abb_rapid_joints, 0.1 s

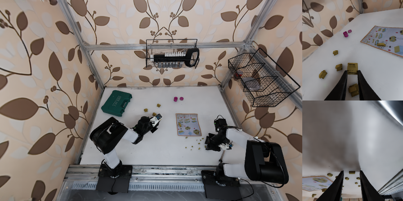R joints -3 79 32 -42 -13 95, 186 -272 17, 2 23 -97, -99 13 1, 37. L joints -36 99 27 45 0 22, 333 64 80, 72 -54 -43, -68 -66 -32, 24. Camera -135 51 881, 63 7 -78, 7 -100 -4
T_ROB_R: MoveAbsJ [-2.6,78.7,32.1,-42.4,-13.3,95.4], vmax, fine, tool0;
T_ROB_R: g_MoveTo 36.6;
T_ROB_L: MoveAbsJ [-36.0,98.6,26.6,45.2,0.5,21.8], vmax, fine, tool0;
T_ROB_L: g_MoveTo 24.3;

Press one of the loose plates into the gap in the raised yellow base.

T_ROB_R: MoveAbsJ [-2.6,79.6,31.4,-40.9,-13.7,95.7], vmax, fine, tool0;
T_ROB_R: g_MoveTo 35.5;
T_ROB_L: g_MoveTo 0.3;
